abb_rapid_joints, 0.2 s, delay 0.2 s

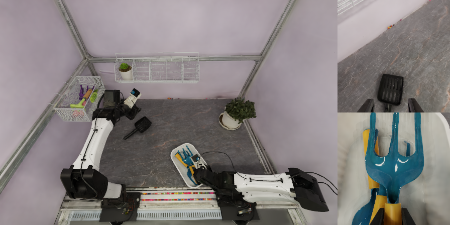R joints 74 58 19 -15 31 31, 147 -102 50, 63 34 -70, 51 -86 5, 20. L joints -2 82 84 -41 21 29, 402 226 292, 69 -39 -61, -60 -79 -17, 39. Camera -112 50 868, 64 0 -77, -1 -100 0
T_ROB_R: MoveAbsJ [73.9,58.0,18.7,-15.0,31.3,30.9], vmax, fine, tool0;
T_ROB_R: g_MoveTo 19.6;
T_ROB_L: MoveAbsJ [-2.4,82.3,83.8,-41.4,21.2,29.0], vmax, fine, tool0;
T_ROB_L: g_MoveTo 39.2;

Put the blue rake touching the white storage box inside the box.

T_ROB_R: MoveAbsJ [73.2,57.9,18.8,-13.4,29.9,30.8], vmax, fine, tool0;
T_ROB_R: g_MoveTo 0.0;
T_ROB_L: g_MoveTo 39.8;
